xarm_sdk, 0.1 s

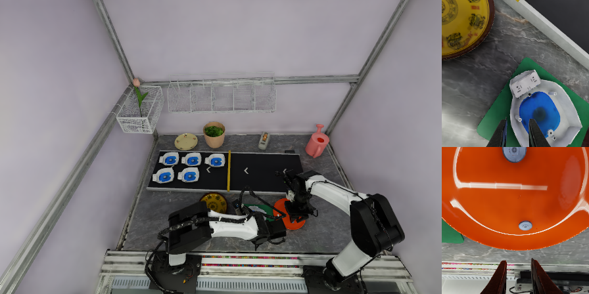R 199 -190 59, -30 0 -95, 10 -99 -3, 25. L 185 23 67, 57 14 -81, 55 -80 25, 22. Camera -100 89 894, 64 8 -76, 9 -100 -3
right.set_servo_cartesian([199.2, -189.5, 58.9, -178.3, 17.4, 6.1])
right.set_gripper_position(229)
left.set_servo_cartesian([185.2, 23.3, 66.9, 162.7, -32.3, 44.0])
left.set_gripper_position(201)

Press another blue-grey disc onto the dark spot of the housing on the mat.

right.set_servo_cartesian([211.7, -194.6, 51.9, -179.9, 17.5, 10.3])
right.set_gripper_position(232)
left.set_servo_cartesian([189.9, 33.1, 59.2, 161.8, -36.0, 47.7])
left.set_gripper_position(198)
